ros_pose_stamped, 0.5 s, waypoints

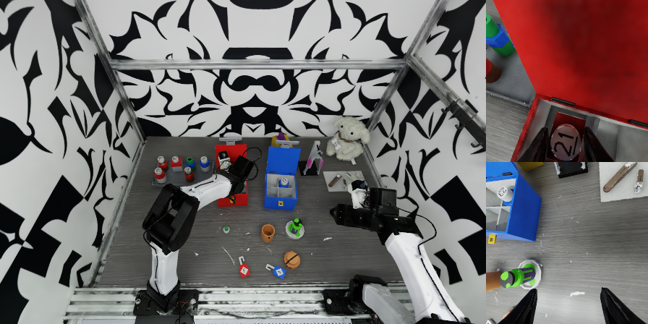R 251 -284 141, 56 23 -79, 3 -97 -26, 62. L 438 127 84, 66 21 -72, 32 -95 1, 34. Camera -128 72 892, 63 -1 -78, -1 -100 1
right_pose: {position: {x: 0.2514, y: -0.2840, z: 0.1413}, orientation: {x: -0.947, y: 0.024, z: -0.294, w: 0.128}}
right_gripper: {position: 0.0618}
left_pose: {position: {x: 0.4383, y: 0.1273, z: 0.0842}, orientation: {x: -0.915, y: -0.151, z: -0.369, w: 0.056}}
left_gripper: {position: 0.0338}

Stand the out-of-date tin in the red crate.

right_pose: {position: {x: 0.2514, y: -0.2834, z: 0.1408}, orientation: {x: -0.946, y: 0.022, z: -0.296, w: 0.131}}
right_gripper: {position: 0.0620}
left_pose: {position: {x: 0.4141, y: 0.1338, z: 0.1117}, orientation: {x: -0.914, y: -0.147, z: -0.373, w: 0.060}}
left_gripper: {position: 0.0446}
